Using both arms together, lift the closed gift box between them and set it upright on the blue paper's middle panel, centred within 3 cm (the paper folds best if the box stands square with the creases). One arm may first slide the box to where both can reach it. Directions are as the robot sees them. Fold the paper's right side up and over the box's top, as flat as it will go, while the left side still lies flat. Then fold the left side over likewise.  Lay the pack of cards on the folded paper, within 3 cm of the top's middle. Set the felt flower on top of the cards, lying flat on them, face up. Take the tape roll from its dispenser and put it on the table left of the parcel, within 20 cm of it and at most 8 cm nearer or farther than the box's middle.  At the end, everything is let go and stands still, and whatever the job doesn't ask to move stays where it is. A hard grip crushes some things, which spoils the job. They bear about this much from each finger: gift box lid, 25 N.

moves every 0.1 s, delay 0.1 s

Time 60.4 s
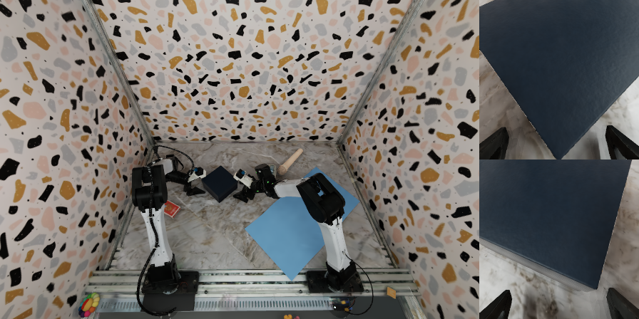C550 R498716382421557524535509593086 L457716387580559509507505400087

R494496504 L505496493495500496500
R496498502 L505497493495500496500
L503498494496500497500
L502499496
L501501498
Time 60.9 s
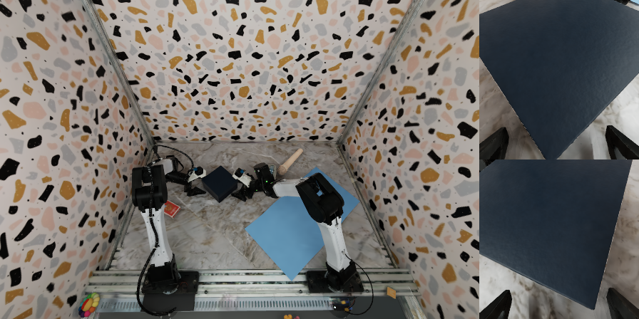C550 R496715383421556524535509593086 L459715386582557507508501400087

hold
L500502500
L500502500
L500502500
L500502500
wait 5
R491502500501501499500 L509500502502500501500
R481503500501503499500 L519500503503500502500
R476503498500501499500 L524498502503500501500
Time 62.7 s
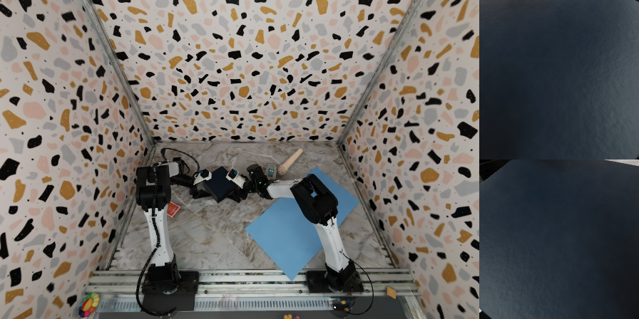C550 R489716382421556525535508593086 L465719385582556506508499400087

R486471490500494505500 L518461495500503494500
R486457490501494505500 L518448496500502494500
R494451487501494505500 L525442493499502494500
R503446484502494506500 L532437490500502493500
R514446480505493508500 L545443490504502494500
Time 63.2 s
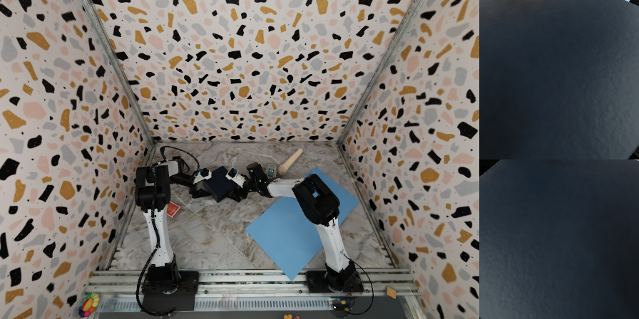C550 R489712381422558523535510593086 L465715384582557505508497400087

R524451473508493509500 L556453488508502494500
R533464465507492508500 L564466480507502494500
R536471463507493507500 L566472478507502495500
R537475462506492506500 L566472479508502495500
R539476461505492506500 L566470480509502494500
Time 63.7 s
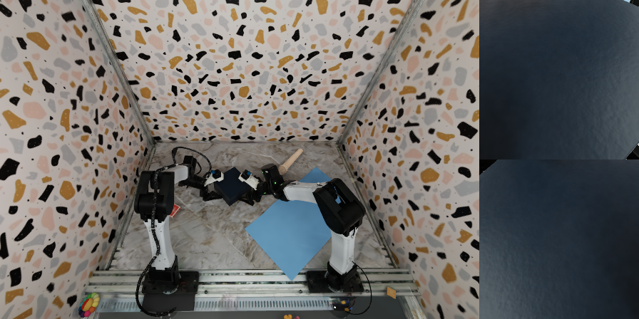C550 R506706371423559523536511593086 L482708374582557504507496400087

R540478461505492505500 L566468481509502494500
R542481459503492505500 L567468480509502493500
R542483459503491505500 L568468482509502493500
R543485459503491505500 L568469483510501493500
R544485461503490505500 L569471486510501493500
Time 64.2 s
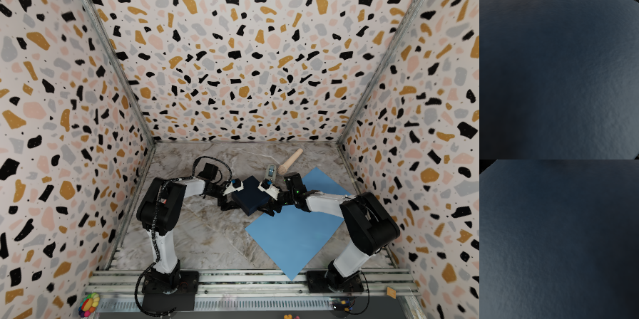C550 R528705359425562523537512592086 L503708362581558501505494400087

R544486462503490506500 L570474487509501493500
R545488464503490506500 L573469492510502491500
R546492463502491505500 L575466495511502490500
R547491469503492504500 L577468496510503490500
R547489474504492504500 L580468498510503490500
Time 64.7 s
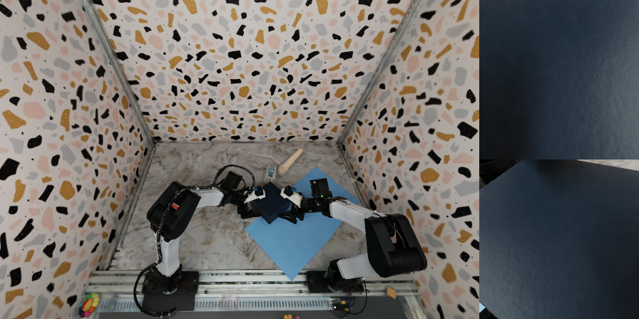C550 R549703350425562523537510592086 L525708353580560500504494400087

R547491477502493505500 L579469497509503490500
R546492479501494505500 L579470497509503490500
R547493482500495504500 L577471496507503491500
R549495482499497502500 L576474493506504493500
R545498486499498501500 L572474492506504491500
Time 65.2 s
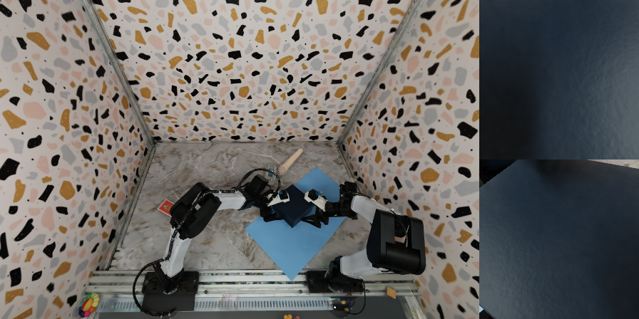C550 R574703347427564525539509591086 L550709350580560499502495400087

R541502489498499501500 L568474490507505490500
R525515491499500501500 L554480492508505488500
R512525493500500502500 L544483494510506485500
R497523492500500505500 L532485496510506485500
R490520491499500507500 L528483498510506485500
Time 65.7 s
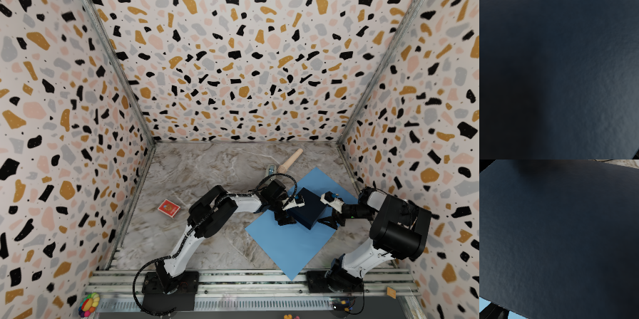C550 R591709348432568528543505590086 L564716348578562498501495400087

R487516489498501508500 L526480497509506485500
R485513490497501509500 L523484495508506486500
R488507490497501508500 L517487496506505489500
R491502490497500506500 L511491497505504493500
R497498487496500505500 L502488500504504494500
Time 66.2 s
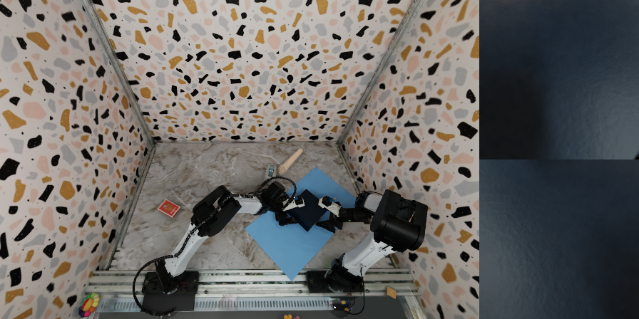C550 R591716347432568527542506590086 L566718350581559500501498400087

R504496485495500503500 L495485504503503495500
R510493489496500503500 L488485503503502496500
R515490491497501504500 L483484505503500497500
R506492487495501505500 L485484504502499498500
R496495482493500507500 L490484508503498498500
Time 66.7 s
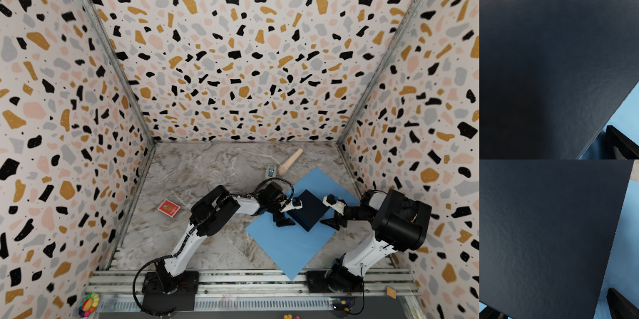C550 R598715350435569532543499590086 L563718348582557496497498400087

R488497479492499507500 L495484511503497498500
R488497480492499507500 L496484511504497498500
R488497481492499507500 L497484511504497499500
R488498482492500507500 L497484512504496499500
R490498483492500507500 L498484511504497498500
